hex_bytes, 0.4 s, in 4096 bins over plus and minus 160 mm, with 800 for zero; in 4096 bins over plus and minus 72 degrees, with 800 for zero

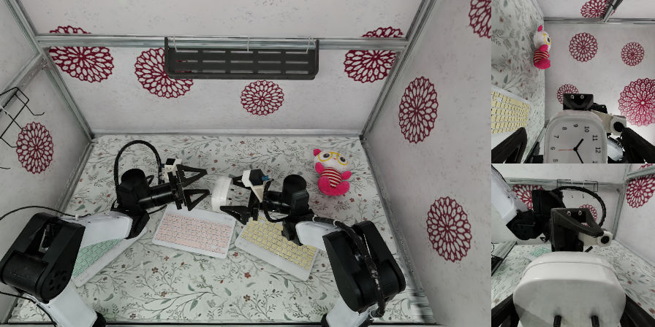R -40 666 436, -98 0 18, 18 0 98, 86. L -116 674 478, 94 1 33, 1 -100 1, 93. Camera 881, 1 77 63, 100 -1 0

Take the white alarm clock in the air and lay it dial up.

7FC8037FF80080080083082080F80E80081E800000
